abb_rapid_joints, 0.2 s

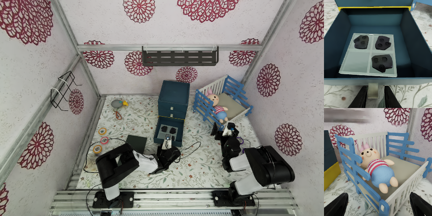R joints 6 90 9 78 15 2, 357 -311 143, 99 -15 -4, -15 -99 -1, 94. L joints -61 102 39 17 -40 -32, 281 22 42, 83 -16 -54, -20 -98 -2, 26. Camera -116 62 882, 64 -1 -77, -1 -100 0
T_ROB_R: MoveAbsJ [5.7,90.2,9.4,77.9,15.1,2.0], vmax, fine, tool0;
T_ROB_R: g_MoveTo 93.6;
T_ROB_L: MoveAbsJ [-60.7,102.3,39.4,17.2,-40.2,-32.0], vmax, fine, tool0;
T_ROB_L: g_MoveTo 26.2;

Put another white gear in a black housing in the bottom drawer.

T_ROB_L: MoveAbsJ [-60.0,102.7,39.3,17.2,-39.7,-32.3], vmax, fine, tool0;
T_ROB_L: g_MoveTo 25.8;
